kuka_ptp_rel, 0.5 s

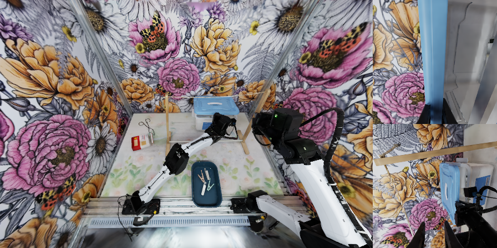R joints 12 61 79 -40 17 100, 322 -285 396, 93 -10 -35, -34 9 -94, 24. L joints -52 150 138 2 -48 82, 515 -162 223, 99 -7 -12, -12 0 -99, 15. Camera -67 58 795, 65 -1 -76, -1 -100 0

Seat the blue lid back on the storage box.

R: GRIP(24.4)
L: PTP_REL {A1 -0.52, A2 -1.88, A3 -5.90, A4 4.61, A5 -0.72, A6 0.56}
L: GRIP(0.0)
